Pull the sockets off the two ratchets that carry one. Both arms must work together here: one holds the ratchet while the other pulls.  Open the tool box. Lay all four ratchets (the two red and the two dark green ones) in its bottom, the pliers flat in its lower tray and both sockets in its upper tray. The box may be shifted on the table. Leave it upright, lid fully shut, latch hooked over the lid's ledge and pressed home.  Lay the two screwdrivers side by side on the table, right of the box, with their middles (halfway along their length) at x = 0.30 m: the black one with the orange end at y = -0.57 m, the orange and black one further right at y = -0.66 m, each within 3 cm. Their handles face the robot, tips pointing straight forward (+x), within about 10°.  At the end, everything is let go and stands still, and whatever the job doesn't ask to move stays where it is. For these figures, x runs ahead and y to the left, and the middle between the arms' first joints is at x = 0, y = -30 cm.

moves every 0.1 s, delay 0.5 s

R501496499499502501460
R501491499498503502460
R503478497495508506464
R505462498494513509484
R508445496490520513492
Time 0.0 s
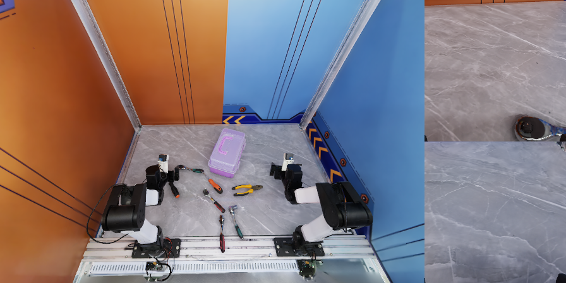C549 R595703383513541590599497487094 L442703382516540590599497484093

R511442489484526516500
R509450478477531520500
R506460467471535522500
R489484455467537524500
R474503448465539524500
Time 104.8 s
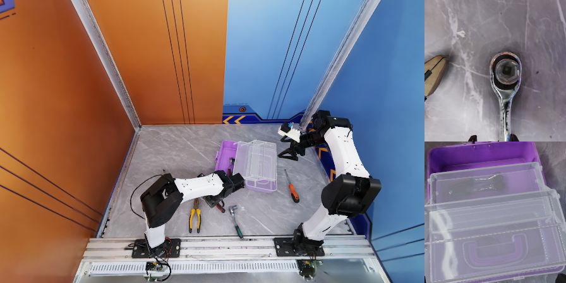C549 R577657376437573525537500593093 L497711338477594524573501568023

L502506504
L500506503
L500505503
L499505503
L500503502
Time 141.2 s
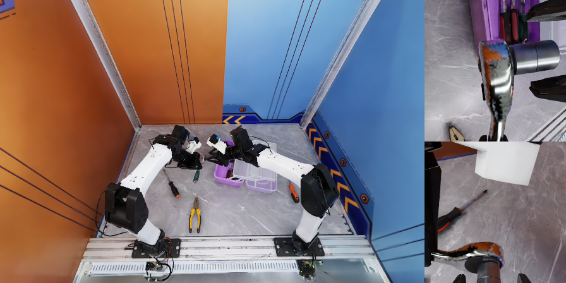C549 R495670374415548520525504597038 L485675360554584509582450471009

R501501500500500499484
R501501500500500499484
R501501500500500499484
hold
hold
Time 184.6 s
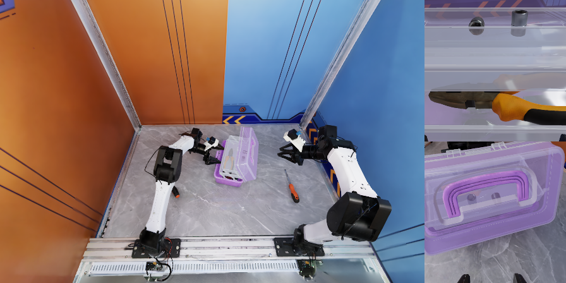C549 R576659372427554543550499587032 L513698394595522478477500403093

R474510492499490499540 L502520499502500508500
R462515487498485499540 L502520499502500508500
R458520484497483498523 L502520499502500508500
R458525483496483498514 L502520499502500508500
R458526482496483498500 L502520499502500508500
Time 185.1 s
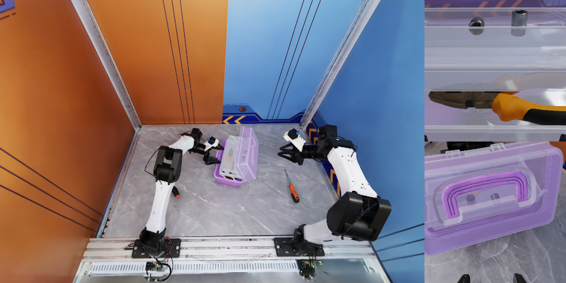C549 R576659372427554542549499587050 L513698394595522478477500403093

R465525486497486498500 L502520499502500508500
R471522489497488498500 L502520499502500508500
R480519495498494498500 L502520499502500508500
R485518498498497498500 L502520499502500508500
R489516500 L502520499502500508500
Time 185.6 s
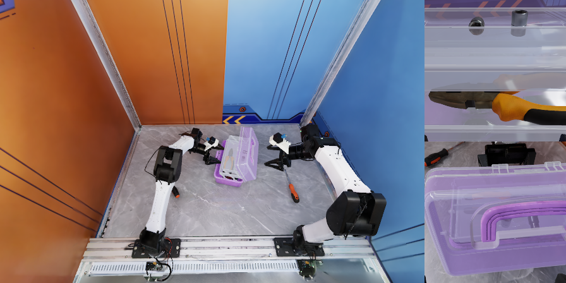C549 R557663367420555523527500596093 L513698394595522478477500403093

R490515501 L502520499502500508500
R491515501498503499500 L502520499502500508500
R492515501498505499500 L502520499502500508500
R493514500499507499500 L502520499502500508500
R494510499501507498500 L502520499502500508500
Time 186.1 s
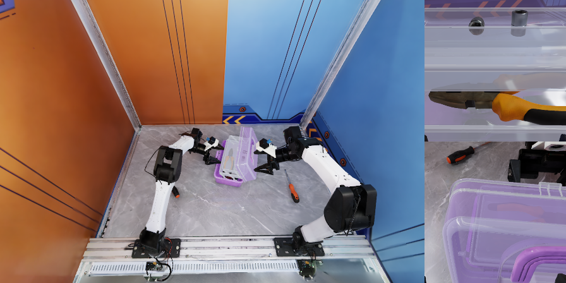C549 R547667365418556513515500599093 L513698394595522478477500403093

R495505499502507499500 L502520499502500508500
R497501501503507499500 L502520499502500508500
R499500501502505500500 L503520499502500508500
R500500500502504500500 L502520499502500508500
L503520499502500508500
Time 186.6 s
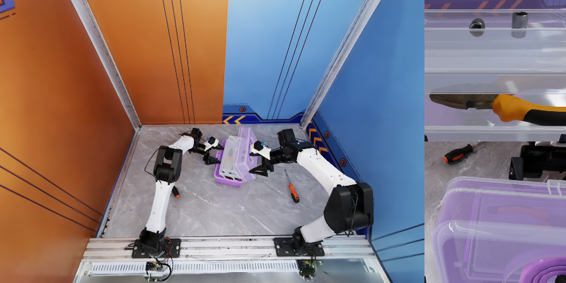C549 R542673365419557513518502598093 L513698394595522478478500403093

R502500498 L503520498502500508500
R502500498 L503520498502500508500
R502500498 L503520499502500508500
R502500498 L503520499502500508500
R501501499 L503520499502500508500
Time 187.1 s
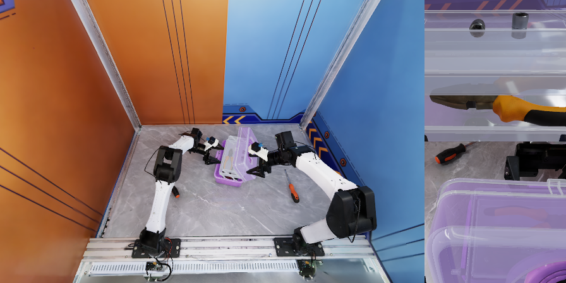C549 R541673365420557518522500598093 L513698394595522478478500403093

L503520498502500508500
L503520498502500508500
L503520498502500508500
L503520498502500508500
R499501501500499500494 L503520499502500508500
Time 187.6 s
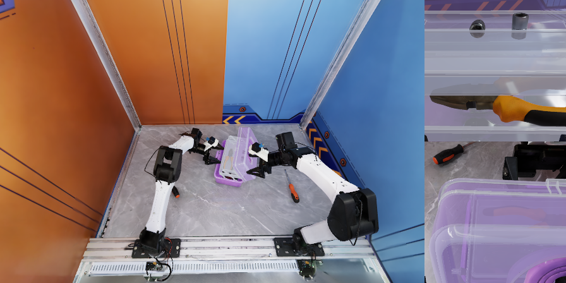C549 R542672365420556520523498597093 L513698394595522478478500403093

R498502502500499500494 L503520498502500509500
R498502502500500500488 L503520498502500509500
R498502502500500500488 L503520498502500509500
R498501501499499500488 L503520498502500509500
R497501499499498501488 L503520499502500509500
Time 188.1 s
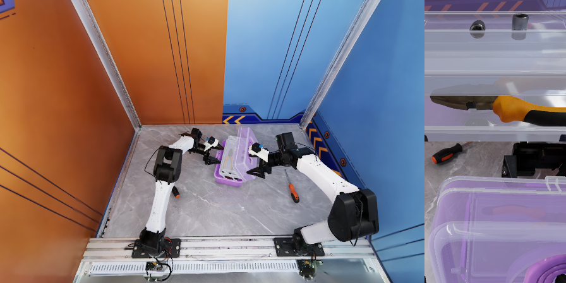C549 R542673365420557520524499597091 L513698394595521478478500403093

R498501499499498500494 L503520498502500509500
R498501499499498500494 L503520499502500509500
R498501499499498500494 L503520498502500509500
R498501499499498500504 L503520498502500509500
R498501499 L503520498502500509500
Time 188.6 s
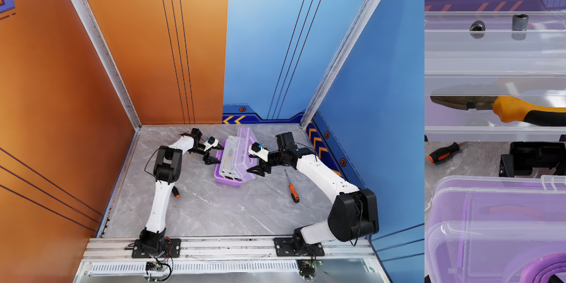C549 R542673366421557522525498597079 L513698394595521478478500403093

R498501499 L503520498502500509500
R498501499 L502520498502500509500
R499501498 L502520498502500509500
R499501498 L502520498502500509500
L501507499502500509500
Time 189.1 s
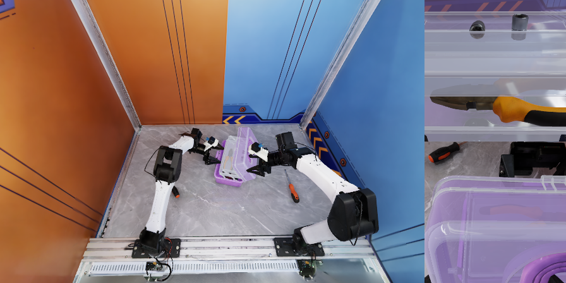C549 R542673366421557521524498597079 L513698394595521478478500403093

L500493501502500509500
L499490501502500509500
L497488501502500507500
R496503499498500495500 L489484501501501507500
R492505500496500489500 L481480502502500508500
R488507502495501483500 L472477504503500511500
R487509502494502479500 L463479502501500513500
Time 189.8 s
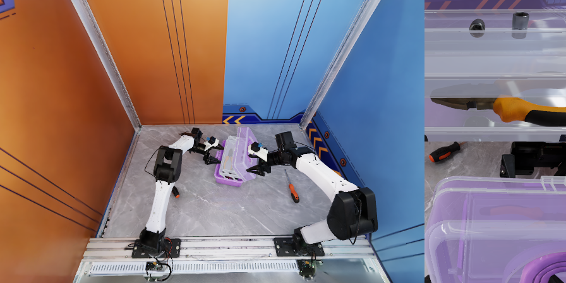C549 R541673366421557521524498597079 L513698395594527479478500402093

R489510502494503478500 L455484504501497518500
R492510502494504477500 L451492503501495521500
R495510502494505478500 L456499500499494521500
R496510502495506479500 L463494500501494519500
R498510503495506479500 L476485499502496513500
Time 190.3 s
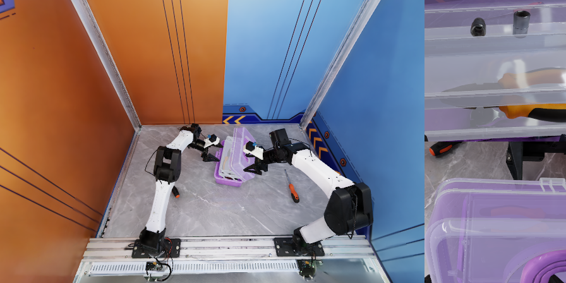C549 R536674367427566516520498598079 L508694397590539480477503403093

R498510503495507480500 L487478497502498507500
R499510503495507480500 L493475496502498502500
R500509503496507481500 L496473497
R501509503496507482500 L497472498
R502508504496507483500 L498472498502498499500
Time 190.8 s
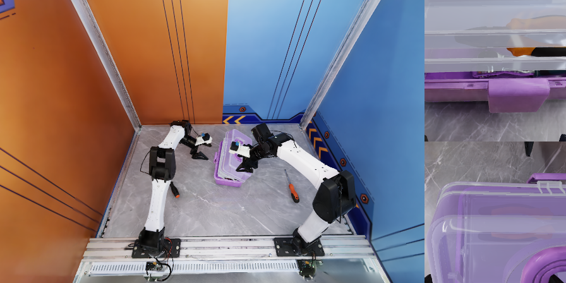C549 R528676368444582511518498598079 L493699400578560485482499402093

R502508504496507483500 L498475498
R503507504497507484500 L498482499
R503506504497507484500 L499492500
R504506504498507485500
R503505505499507486500
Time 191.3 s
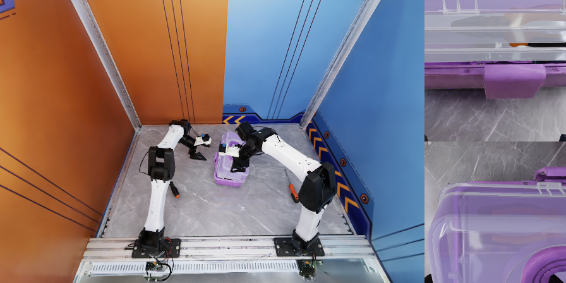C549 R523680369462592507517499599079 L492697399577563485482499402093

R504504505499506487500 L501501501
R504504506499506487500 L501501501
R503504506499506487500 L501501501
R504503506499507488500 L501502501
R504503506500506490500 L501502501
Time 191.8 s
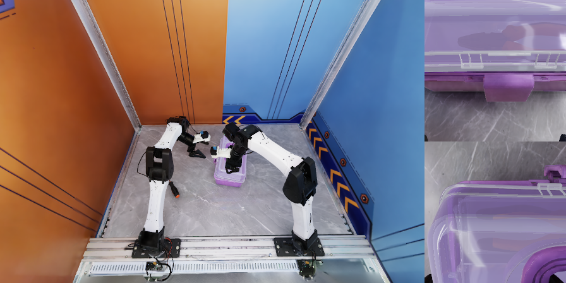C549 R519685370479598504517500599079 L491692399577563487483500401093

R507506504500506490500 L501503500
R508509503500505491500 L501504500
R508514503500505492500 L501504499
R508518503500505493500 L501504499
R508518503500505494500 L501504499
